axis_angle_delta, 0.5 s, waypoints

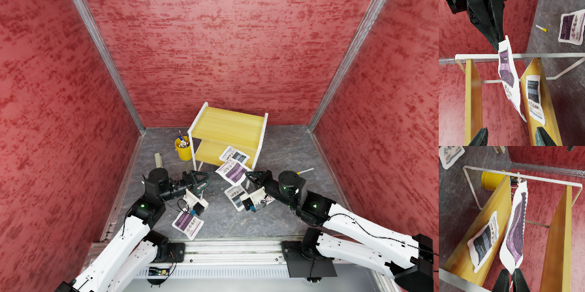R 219 -59 264, 68 66 -31, 13 30 94, 3. L 202 100 267, 42 -89 -18, -9 16 -98, 39. Camera -128 53 863, 64 0 -77, -1 -100 -1

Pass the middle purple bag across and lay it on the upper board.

right position: 0.0 0.0 -0.1; rotation: -0.58 0.52 -0.63 0.3; gripper: 0.0
left position: 3.7 -4.7 -1.0; rotation: -1.00 0.08 -0.02 7.9; gripper: 4.0
